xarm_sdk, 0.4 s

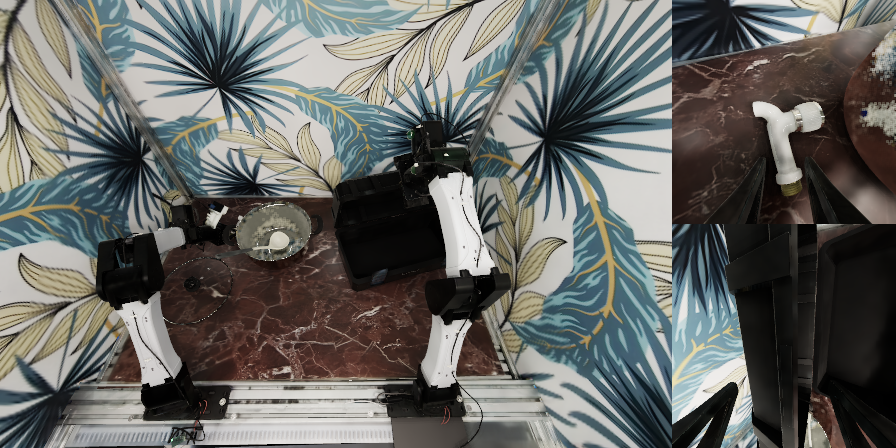R 493 -272 315, 62 0 -78, -76 -22 -61, 92. L 540 326 29, 59 -52 -62, -54 -83 18, 41. Camera -39 -63 796, 62 -2 -78, -1 -100 1
right.set_servo_cartesian([493.1, -272.2, 315.3, -142.2, -7.8, -80.1])
right.set_gripper_position(845)
left.set_servo_cartesian([540.3, 326.4, 28.8, 164.1, -50.1, -20.7])
left.set_gripper_position(376)

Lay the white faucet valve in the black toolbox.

right.set_servo_cartesian([493.1, -272.2, 315.3, -142.2, -7.8, -80.0])
right.set_gripper_position(850)
left.set_servo_cartesian([538.7, 325.1, 23.4, 163.5, -49.7, -19.9])
left.set_gripper_position(0)
